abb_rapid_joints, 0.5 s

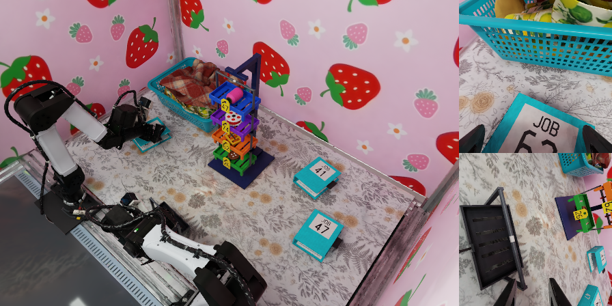R joints 95 66 41 -40 47 2, 101 -55 146, 70 35 -62, 72 -29 64, 33. L joints -4 90 22 38 -15 -5, 370 331 63, 85 22 -48, 23 -97 -4, 95. Camera -173 -534 1025, 49 43 -76, 65 -76 -1
T_ROB_R: MoveAbsJ [95.0,65.7,41.3,-40.0,46.8,1.7], vmax, fine, tool0;
T_ROB_R: g_MoveTo 32.5;
T_ROB_L: MoveAbsJ [-3.6,89.9,21.6,38.3,-15.3,-5.4], vmax, fine, tool0;
T_ROB_L: g_MoveTo 95.4;

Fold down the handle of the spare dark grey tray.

T_ROB_R: MoveAbsJ [95.1,74.5,43.7,-27.9,44.3,-14.6], vmax, fine, tool0;
T_ROB_R: g_MoveTo 32.4;
